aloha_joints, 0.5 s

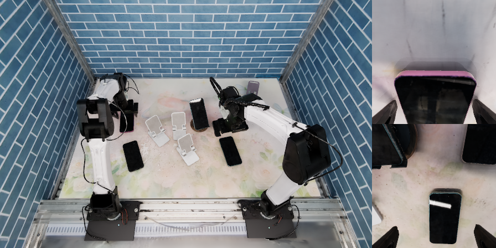R joints 25 97 75 -58 2 10, 311 -165 106, 16 5 -99, 24 -97 -1, 92. L joints 3 139 117 -69 0 -5, 465 328 14, -2 0 -100, 13 -99 -1, 93. Camera -132 21 854, 54 -1 -84, -1 -100 0
[0.050, 2.419, 2.039, -1.197, -0.002, -0.093, 0.99, 0.445, 1.684, 1.303, -1.014, 0.028, 0.183, 0.99]

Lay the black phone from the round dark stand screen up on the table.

[0.047, 2.399, 2.176, -1.319, -0.007, -0.095, 1.00, 0.536, 1.658, 1.311, -0.763, 0.101, 0.213, 1.00]
